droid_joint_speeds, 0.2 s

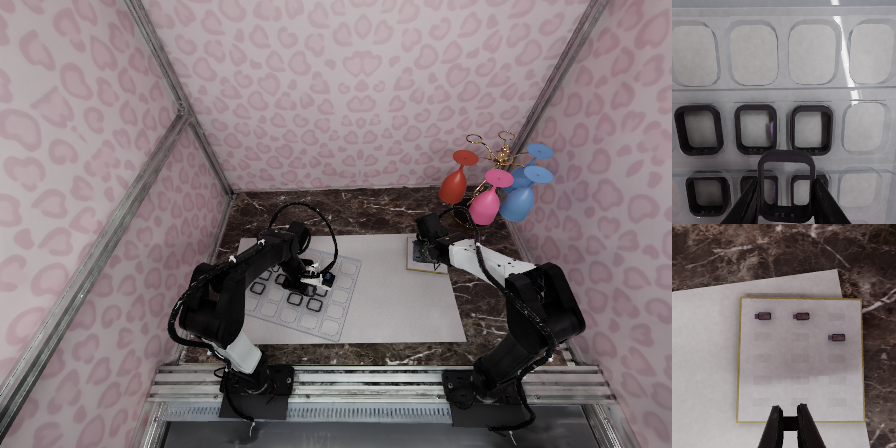R joints 21 96 60 -27 14 23, 378 -202 76, 48 -8 -87, -10 -99 3, 12. L joints -17 95 61 -57 14 88, 251 182 67, -10 -22 -97, -96 27 3, 37. Camera -117 36 887, 60 6 -79, 4 -100 -5

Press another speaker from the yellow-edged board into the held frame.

[-0.08, -0.01, 0.22, -0.58, -0.22, 0.04, 1.00, -0.44, 0.19, 0.20, 0.09, -0.02, -0.47, 1.00]
